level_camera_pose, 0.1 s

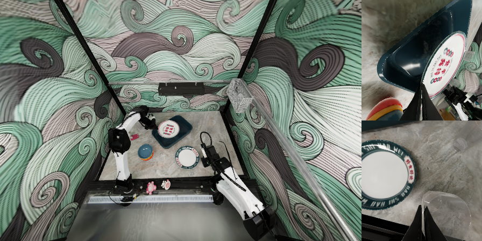R 177 791 308, -9 86 49, 93 -10 35, 7. L -218 753 557, 54 84 3, 83 -53 14, 4. Camera 894, -1 76 65, 100 1 0
R544698327491586549593490535007 L445688389554584503583447514004

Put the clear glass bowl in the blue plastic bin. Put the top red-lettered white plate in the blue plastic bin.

R544697327491586550593489535000 L446689390553585503584447513000
